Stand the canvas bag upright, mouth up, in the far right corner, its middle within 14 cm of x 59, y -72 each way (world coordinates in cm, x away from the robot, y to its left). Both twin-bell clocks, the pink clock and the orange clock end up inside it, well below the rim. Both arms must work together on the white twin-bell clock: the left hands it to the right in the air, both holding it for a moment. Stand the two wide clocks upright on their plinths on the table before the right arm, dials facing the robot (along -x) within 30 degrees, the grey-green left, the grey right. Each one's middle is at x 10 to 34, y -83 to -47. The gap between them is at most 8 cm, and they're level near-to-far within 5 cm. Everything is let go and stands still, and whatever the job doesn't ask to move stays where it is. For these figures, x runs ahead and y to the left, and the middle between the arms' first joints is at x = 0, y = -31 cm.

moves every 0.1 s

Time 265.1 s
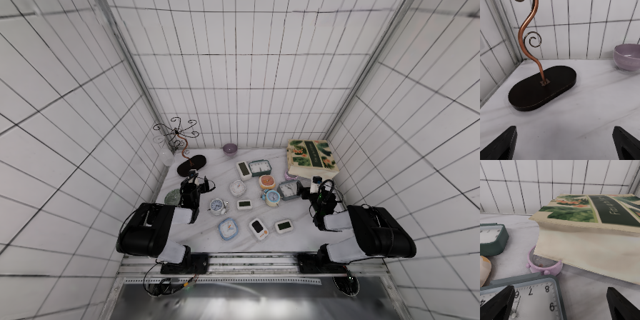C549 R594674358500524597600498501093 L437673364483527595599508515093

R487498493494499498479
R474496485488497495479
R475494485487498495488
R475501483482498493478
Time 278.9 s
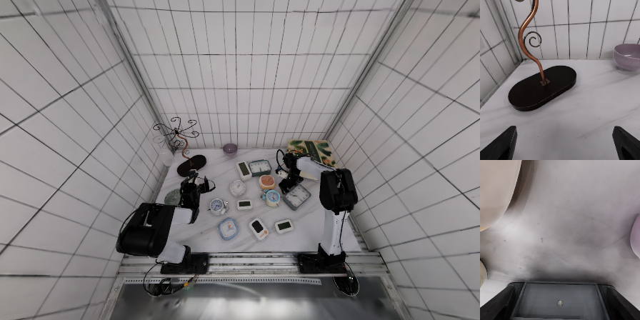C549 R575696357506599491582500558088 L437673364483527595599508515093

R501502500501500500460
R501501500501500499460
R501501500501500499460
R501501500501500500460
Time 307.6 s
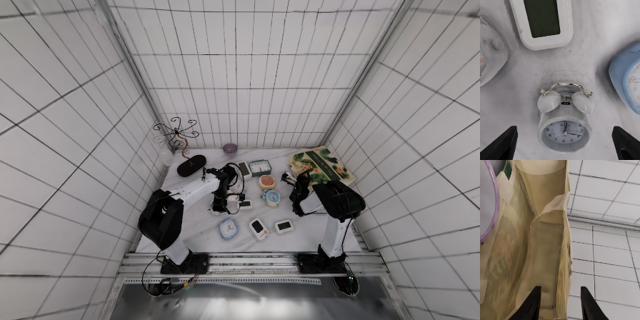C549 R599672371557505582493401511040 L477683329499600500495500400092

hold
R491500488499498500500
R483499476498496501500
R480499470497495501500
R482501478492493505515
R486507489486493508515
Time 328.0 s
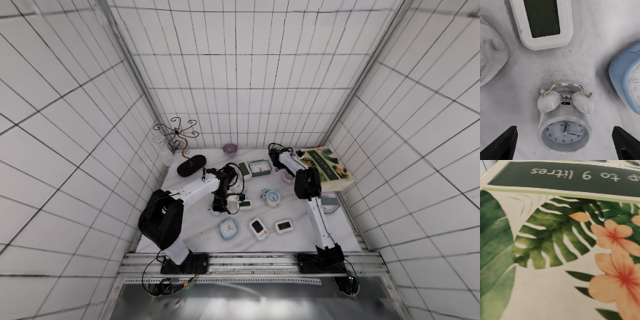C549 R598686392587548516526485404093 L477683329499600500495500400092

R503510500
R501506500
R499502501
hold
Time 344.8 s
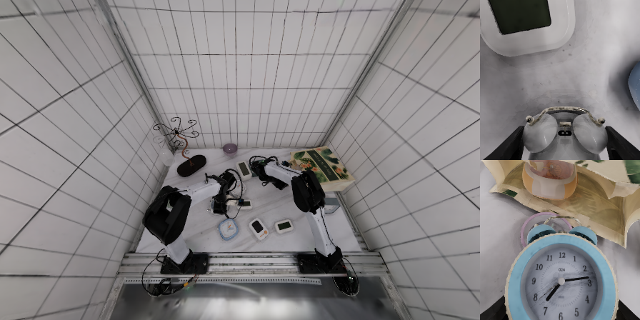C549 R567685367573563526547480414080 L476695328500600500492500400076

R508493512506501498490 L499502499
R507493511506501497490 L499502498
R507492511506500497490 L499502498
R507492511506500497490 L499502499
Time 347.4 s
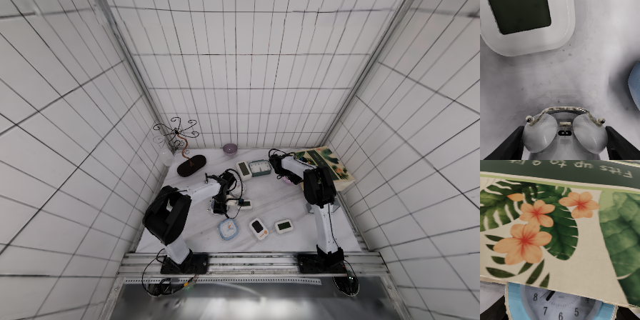C549 R595683375583553516528485405080 L476695328500600500492500400076

R515506500498501496490 L499502499
R513507501498501496490 L499502498
R511508501498500496490 L499502498
R511509501498501496490 L499502498
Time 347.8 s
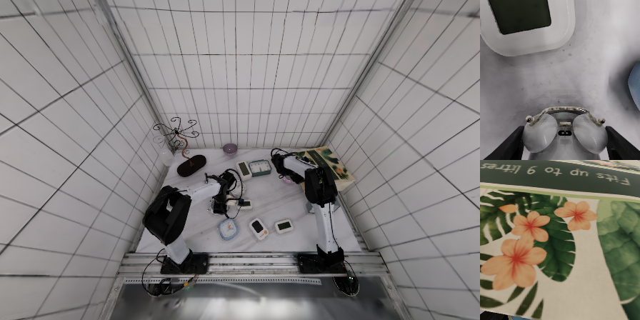C549 R599683375584551515526486404080 L476695328500600500492500400076

R512509501498501496490 L499502498
R513509500498501495490 L499502498
R513507501499501495490 L499502498
R510506501499501496490 L499502498
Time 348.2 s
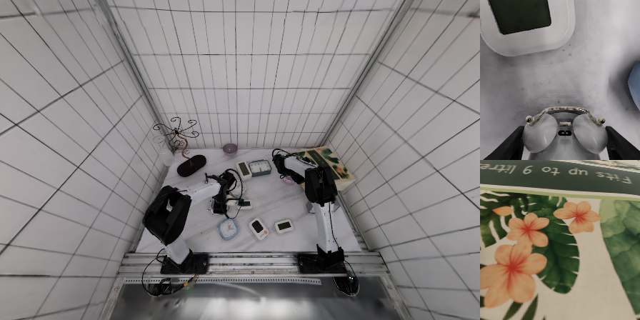C549 R601684376586550514524485404080 L476695328500600500492500400076

R508506500498500497490 L499502498
R506505499498500497514 L499502498
R504505499498500498513 L499502498
R504505499498500498513 L499502498
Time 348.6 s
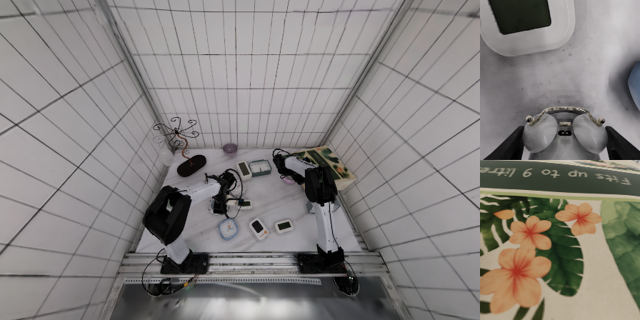C549 R602684376586548514523486404092 L476695328500600500492500400076

R503506498497500498500 L499502498
R503506498497500499500 L499502499
R503505498 L499502498
R502504498 L499502498
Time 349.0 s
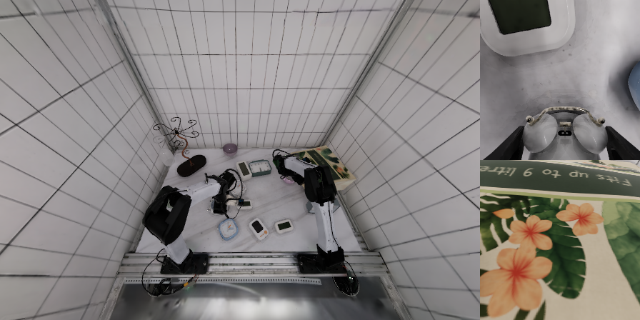C549 R603684376587547514523485404093 L476695328500600500492500400076

R501503498 L499502498
R501503498 L499502498
R501503498 L499502498
R501502498 L499502498
R501502499 L499502499
R501502499 L499502498
R501502499 L499502498
R500502499 L499502498
L499502498
L499502498
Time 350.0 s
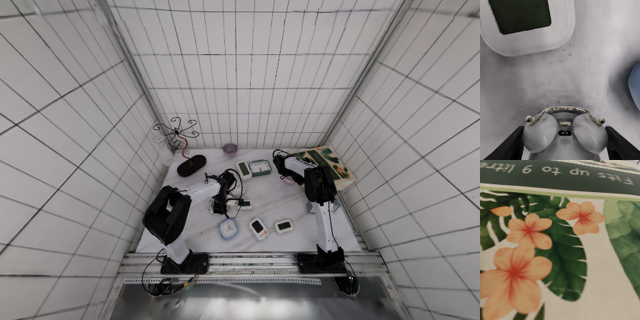C549 R603685376587547513523483404093 L476695328500600500492500400076

L499502498
L499502499
L499502498
R491498497499498502500 L499487498
R481497495499497504500 L499472499
R473495493499495506500 L499458499
R474493495500496506500 L500459501
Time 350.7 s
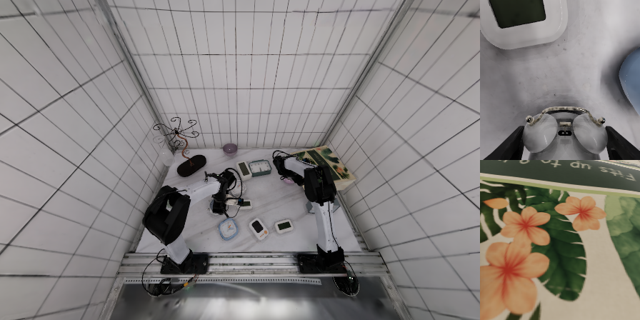C549 R602687374586549512524480405093 L475692328498600497492497400076

R463488494501494507500 L501451504502498498490
R454481493502492508500 L500447503502496498490
R449477492503491508500 L499444504501494498490
R452467488505487505500 L499452508501489496490
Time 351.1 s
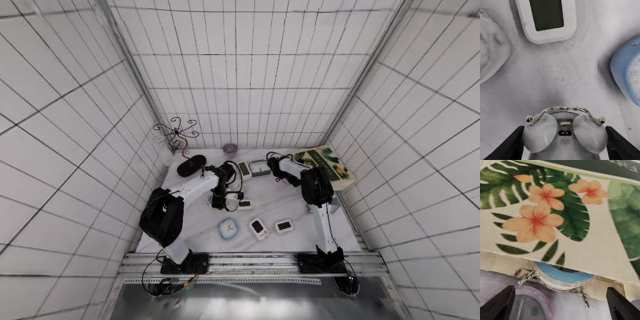C549 R592685372584552517533478408093 L475681331500600497495497400076

R459460485507485502500 L496464509500484495490
R468459486507486501500 L495474508499483495490
R471453492510484499500 L496478511499481495490
R473451493512482497500 L499479514499480494490
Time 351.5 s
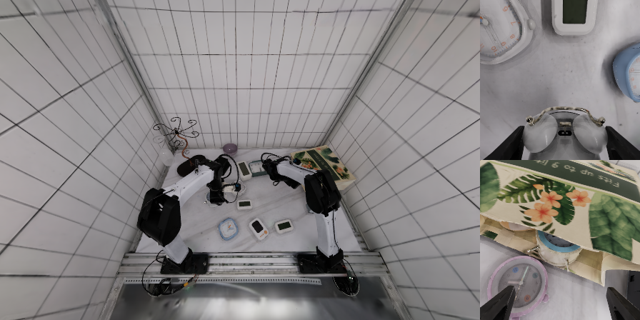C549 R584676366581551529545478414093 L473675334504600497511496401076

R477456494511484496500 L501482514499482495490
R474453494512483496500 L500483517498481495490
R472452494513482495500 L500483519498479494490
R474458492511483496500 L501483518499481494490
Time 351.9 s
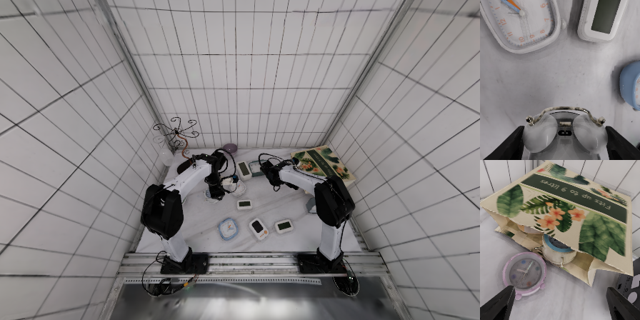C549 R579666362577545544558478422093 L471674340509599496529493405076

R469457490512482496500 L501483520499481494490
R466459488513482496500 L502482521498480494490
R468464488512484496500 L503482521498482494490
R464465486512483496500 L504482522499481494490
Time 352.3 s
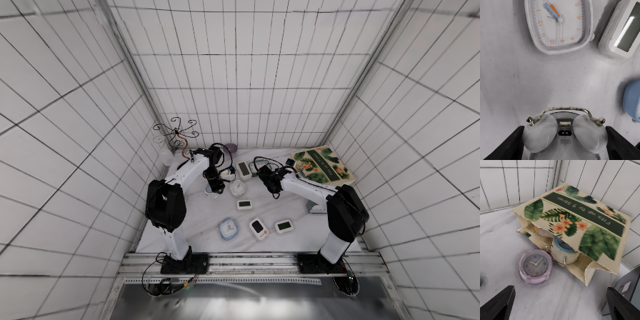C549 R572659358572539558569477431093 L470672347514599496544490411076

R462465485512483497500 L505482521498480494490
R464467484512484498500 L506482519498481494490
R460467484512484498500 L507483520498480494490
R459469483512484498500 L509483519498480494490
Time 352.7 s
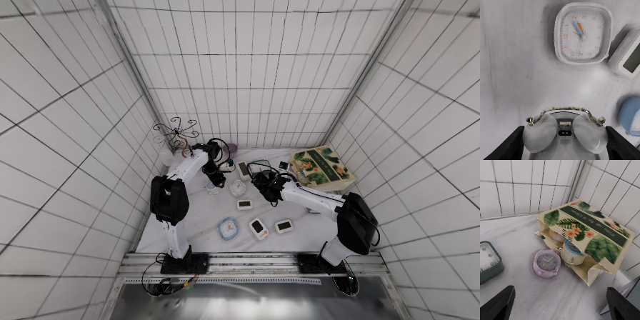C549 R562653353563532571578474442093 L470671353518598497559486420076

R460472483512484498500 L510482518499481494490
R458475482512484499500 L513482518499481494490
R456475483512484499500 L514482517498480494490
R454475485512485500500 L515482517498480494490
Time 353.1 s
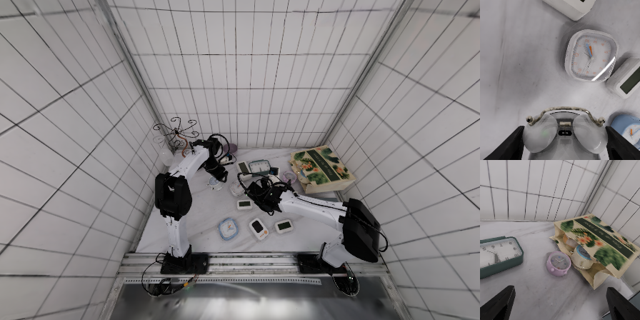C549 R551649348552524582584470455093 L473669359523597499571483432076

R452479485511484501500 L518483515498480494490
R451481486511485501500 L521483513498480494490
R449483486510484501500 L524482512499480494490
R461482490510489504500 L519484509500485495490
